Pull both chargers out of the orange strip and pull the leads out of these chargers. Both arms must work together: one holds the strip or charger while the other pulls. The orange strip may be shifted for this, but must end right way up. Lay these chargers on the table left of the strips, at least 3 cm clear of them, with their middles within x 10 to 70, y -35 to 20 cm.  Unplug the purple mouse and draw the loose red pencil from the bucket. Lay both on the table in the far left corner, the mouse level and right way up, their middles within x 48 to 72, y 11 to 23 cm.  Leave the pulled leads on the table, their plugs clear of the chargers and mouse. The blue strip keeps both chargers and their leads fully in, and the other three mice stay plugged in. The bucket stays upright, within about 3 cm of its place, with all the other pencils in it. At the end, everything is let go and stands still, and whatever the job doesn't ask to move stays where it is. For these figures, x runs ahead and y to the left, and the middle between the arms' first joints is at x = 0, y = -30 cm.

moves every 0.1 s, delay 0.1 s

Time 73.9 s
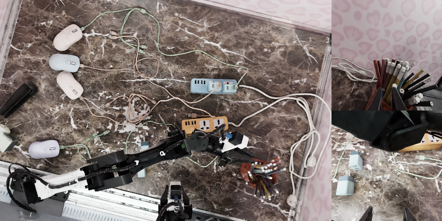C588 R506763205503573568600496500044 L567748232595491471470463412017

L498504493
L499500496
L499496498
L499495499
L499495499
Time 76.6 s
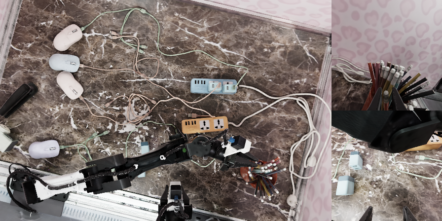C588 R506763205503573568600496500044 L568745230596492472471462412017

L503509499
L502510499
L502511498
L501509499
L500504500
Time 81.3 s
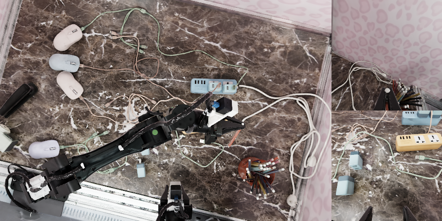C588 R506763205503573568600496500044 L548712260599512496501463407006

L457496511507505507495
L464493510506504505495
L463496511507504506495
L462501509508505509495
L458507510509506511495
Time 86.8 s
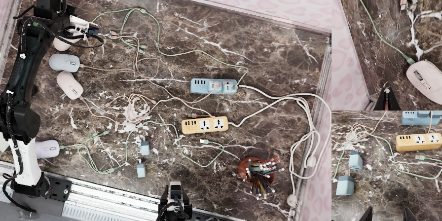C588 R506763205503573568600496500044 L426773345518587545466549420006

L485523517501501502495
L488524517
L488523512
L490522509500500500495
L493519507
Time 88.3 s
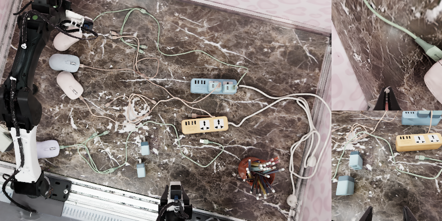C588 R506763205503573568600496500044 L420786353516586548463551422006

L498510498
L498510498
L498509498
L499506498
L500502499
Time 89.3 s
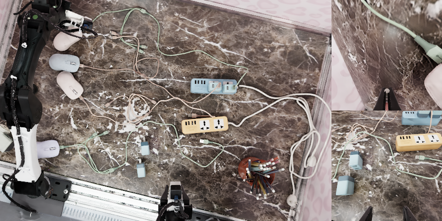C588 R506763205503573568600496500044 L419788353516587547464550421006

L501501498
hold
hold
hold
hold
L500500500500500500517
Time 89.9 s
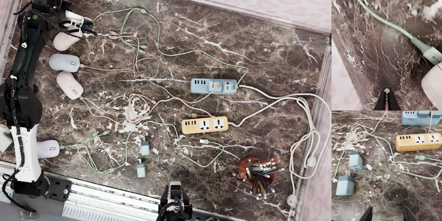C588 R506763205503573568600496500044 L419788353516587546464549421006

L501500500500500500517
L500500500500500500513
hold
hold
hold
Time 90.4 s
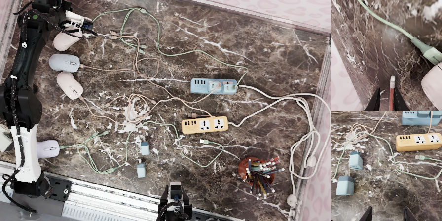C588 R506763205503573568600496500044 L419788353516587546464549421021

hold
L500499500
L500495499
L500491497
R499500501 L499482495
R498499502500499500500 L498472492
R492498508501495501500 L495460485
R487496513502491501500 L493448478501499499500
R487497512501492502500 L494448483
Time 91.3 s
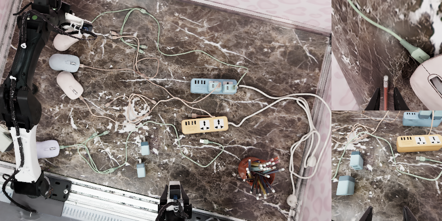C588 R505763206501572569600496502044 L419786348516589542464545418021

R480497515502488503500 L492448481503499499500
R474497519502484503500 L490457473501498499500
R472497521502483504500 L489465467498498499500
R466494523503480505500 L488465464498497498500
R461492524504478506500 L488464463499496498500
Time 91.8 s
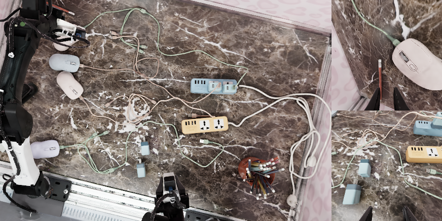C588 R500762214491571570599498515044 L416774339516590541466544417021

R460491525504477507500 L489467459498496498500
R458490525505476507500 L490470458497496498500
R457489525505475508500 L490474457497496497500
R457488525506475508500 L490478455496495497500
R457487524506475509500 L490480453495495497500
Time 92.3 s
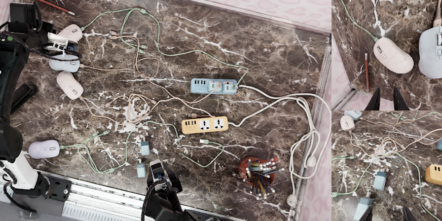C588 R490762224474570567593500536044 L412767322516592535471539412021

R456484523507475510500 L491480453495495497500
R456480523508475511500 L491481453495495497500
R456477523509475513500 L491483451495495498500
R456475523510475513500 L491485450495495498500
R458475522510476513500 L491486450494495497500
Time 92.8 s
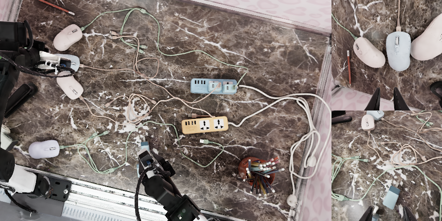C588 R481764232456568559582504557044 L409763306516594529477532408021

R458476520510475513500 L491489450494495497500
R460476520510475513500 L491492450493495497500
R461477519510476513500 L492494449493495497500
R461477518510476513500 L493497449493495497500
R462477518511476513500 L493499449493495497500
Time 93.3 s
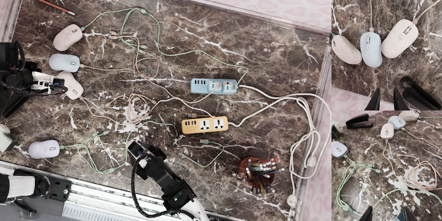C588 R470765239439562548566508574044 L405761289518596521484524404021

R463478518511476513500 L493501449493495497500
R463478517511476512500 L493502449493495497500
R463479515510475512500 L493503449492495497500
R463479514510475512500 L494504449492495497500
R463481513509476511500 L494505449492495497500
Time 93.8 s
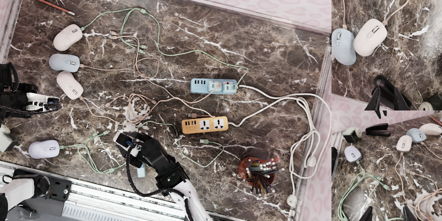C588 R459763246424555535546509588044 L402763272519597514492516402021

R463484512509476511500 L494506448492495497500
R463485511509476511500 L494506448492496497500
R464487510508476511500 L494508449492496497500
R465487509508477510500 L494510449491497497500
R468488508507478509500 L494510452492498497500
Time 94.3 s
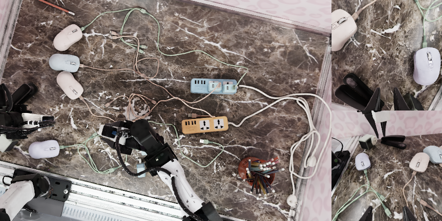C588 R445762252413546518523505597044 L398767255521598506501506400021

R477490503505482508500 L497507463494500497500
R482494500503484506500 L498506469495501497500
R485497499502486506500 L499506473495501497500
R485497501502487505500 L498507472495501497500
R487497501502488505500 L499506474496501498500
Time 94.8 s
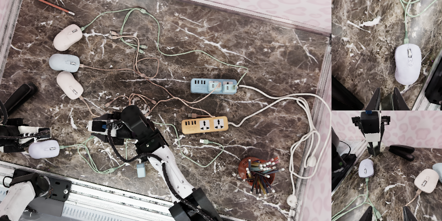C588 R438761255409541507509502600044 L395771246523597501506499400021

R489497499501489505500 L501504477497502498500
R491497499501491505500 L502502480497502498500
R492498499501491504500 L501502482497502498500
R492498499501491504500 L501503482497502498500
R491497500501491504500 L501504481497502499500
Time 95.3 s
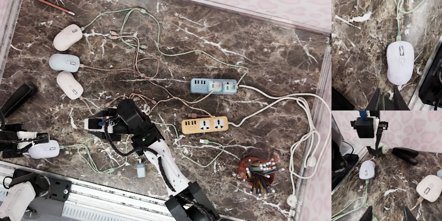C588 R435761256408540502502500600044 L393772242524597499507498400021

R491497499500492504500 L502503480497502499500
R493498498500493504500 L502502483497502499500
R495499497500494504500 L502501486497502499500
R496499496500494504500 L502500487497502499500
R496498496500495504500 L503500488497502499500
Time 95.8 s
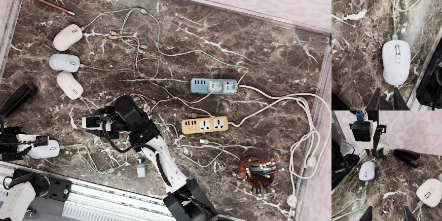C588 R434760257408539500499500600044 L393773240525597499507497400021

R496498497500495504500 L503500488497502499500
R496498497500495503500 L503501488497502499500
R497498498500496503500 L502500489
R498496499501497503500 L501500493
R499496499 L500499496
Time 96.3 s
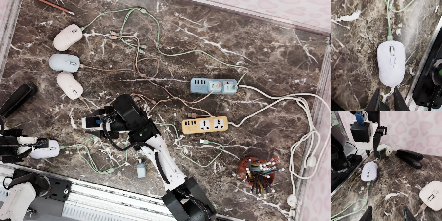C588 R433761256407537495495501600044 L394773238526597496505495400021

R499498501
R500499502
R500500502
hold
hold
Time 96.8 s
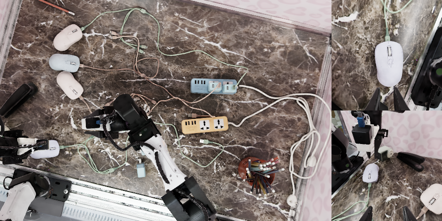C588 R432760256407536495494500600044 L394773237526596496505494400021

hold
L501504500500499501540
L503507499500498501540
L506515497501497501535
L507520499502496501515
L508524501503497501507
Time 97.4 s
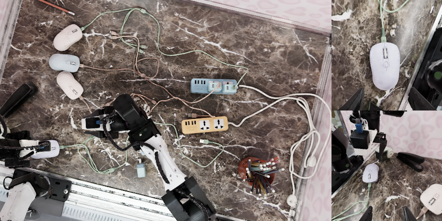C588 R432760256407536495494500600044 L395777234526596494506492401074

L506522506503497501500
L505519509504497501500
L503515511505497500500
L503513511504498500500
L503508510504498500500
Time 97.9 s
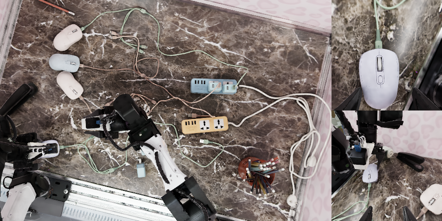C588 R432760256407536495494500600044 L397785232525597494509492401074

L504507510503499499500
L504508508503499499500
L504509507
L505510507
L505508507
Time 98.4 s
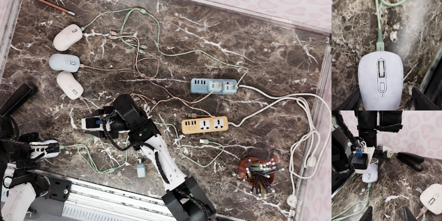C588 R432760256407536495494500600044 L398788233524597495509493401074

L504505508
L503503508
L503501508
L504501507
L504501506
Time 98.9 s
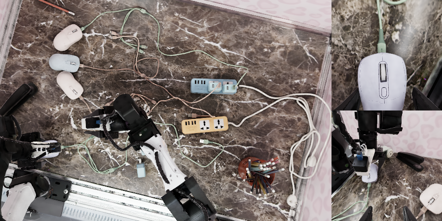C588 R432760256407536495494499600044 L398789233524597496509494401074

L503501505
L502500504
L502500502
hold
hold
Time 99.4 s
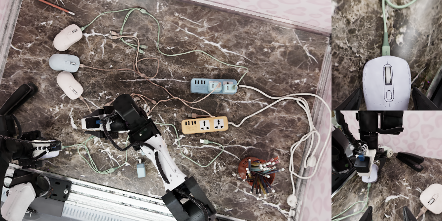C588 R432760256407536495494499600044 L399789235526597498509495401074

hold
hold
L499500500500500500460
L500500500500500500460
L500500500500500500460
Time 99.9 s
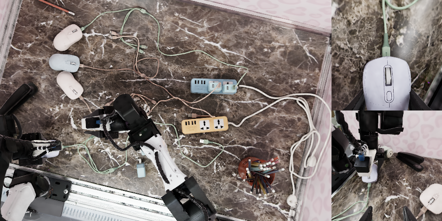C588 R432760256407536495494499600044 L399789235526597498510495401059

L500500500500500500460
L499500500500500500460
L501494502
L502489505500500499490
L507479513500501495490
L512469522501501492490
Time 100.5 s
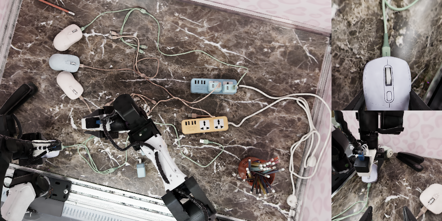C588 R432760256407536495494499600044 L399787236526596498509495401059

L520465530501501488490
L526466533500501484490
L526473527499500484490
L522479520499500486490
L518483514499499489490
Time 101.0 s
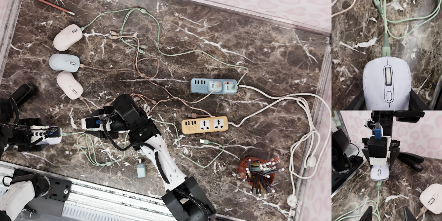C588 R432760256407536495494499600044 L406776248540592499505497400059

L515485511499500491490
L512487510499500493490
L510488508500499494490
L509489507500499494490
L509489508500499494490
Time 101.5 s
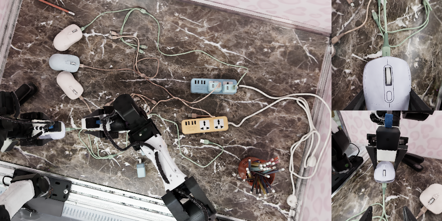C588 R432760256407536495494499600044 L409773251546589499505496400059

L509489509500500494490
L509490509500500495490
L507491506500500496490
L505492504499500496490
L504493503499499497490
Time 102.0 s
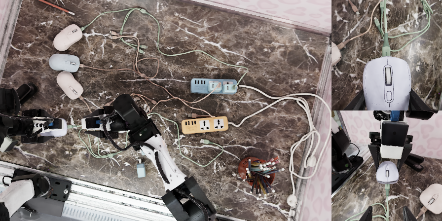C588 R432760256407536495494499600044 L411771253549587499504496400059

L504493503
L503493502
L503493502
L503495502
L502497501
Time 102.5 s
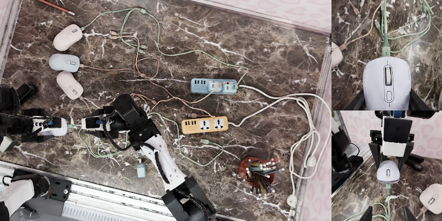C588 R432760256407536495494499600044 L411770254550586499504496400059

hold
hold
hold
hold
hold
R496502500500500500490
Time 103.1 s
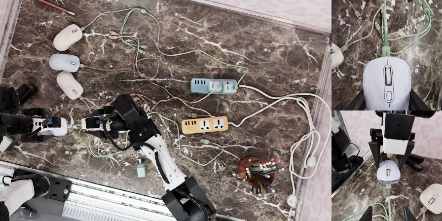C588 R432760256407536495494499600044 L411769254551586498505495400059

R493503500500500500490
R484506500500500500494
R477507499
R477505498
R479504498
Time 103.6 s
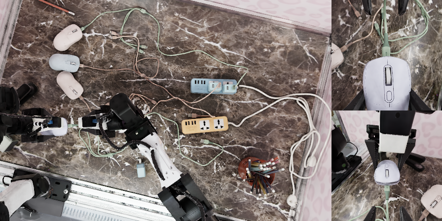C588 R427763256407537494494500600035 L411769254551586498505495400059

R483503500
R484502501501500500500
R486502500
R487502499
R491502498
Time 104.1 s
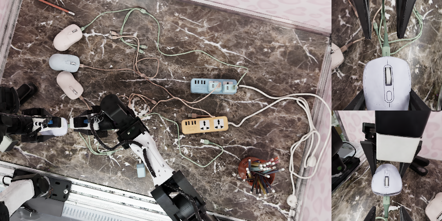C588 R422764256407536494493499600035 L411769254551586498505495400059

R491504498
R490504498
R489504498
R491503498
R494501498
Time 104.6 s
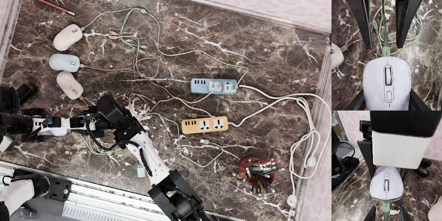C588 R420765256407537493493499600035 L411769254551586498505495400059

R496500499
R497500500
R497500499
R497500499
R497500499
R498500499
hold
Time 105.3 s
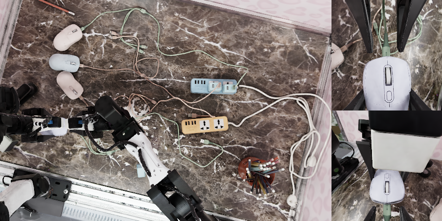C588 R419765255407537494493499600035 L411769254551586498505495400059

hold
hold
hold
R500500500500500500466
R500501500500500500466
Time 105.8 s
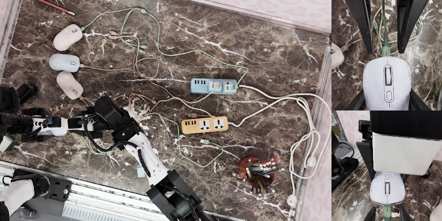C588 R419765256407537494493499600014 L411769254551586498505495400059

R500501500499500500486
R500500500500500500491
R500500500500500500491
R500500500500500500491
R502500501 L499501499500500501490
R505499503 L497502498500500502490
R510497506500502500491 L492504498499500505490
R515494509 L488507497499501507490
R520492511500503501491 L483509496498501510490
R526490515500504501491 L478512495498501513490
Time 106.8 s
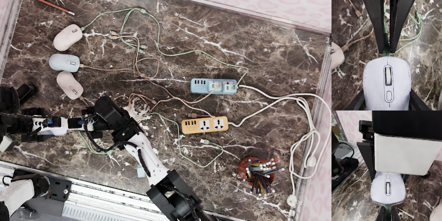C588 R419765256407537494493499600010 L411769254551586499505496400059

R529488516501504501491 L475513494497501514490
R532487518501505500491 L471513494497501515490
R533487518500505499491 L468511497497499515490
R530485517501505499491 L470506500497497512490
R516482504 L478495512497492508490
